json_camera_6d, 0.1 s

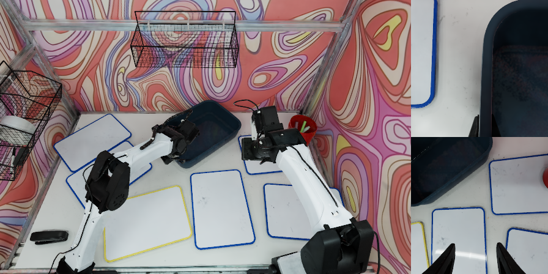R 150 49 796, -13 16 98, 99 3 13, 49. L -155 65 1000, -34 16 93, 75 -55 37, 9. Camera 868, 0 -63 -77
{"right": {"position": [0.150, 0.049, 0.796], "rotation": [0.010, -0.987, 0.160, 0.992, 0.031, 0.126], "gripper": 0.049}, "left": {"position": [-0.155, 0.065, 1.000], "rotation": [-0.569, -0.819, -0.066, 0.749, -0.550, 0.370], "gripper": 0.009}}

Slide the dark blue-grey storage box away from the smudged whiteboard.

{"right": {"position": [0.150, 0.049, 0.796], "rotation": [0.008, -0.987, 0.161, 0.992, 0.029, 0.126], "gripper": 0.049}, "left": {"position": [-0.168, 0.073, 0.998], "rotation": [-0.548, -0.834, -0.064, 0.732, -0.515, 0.446], "gripper": 0.022}}
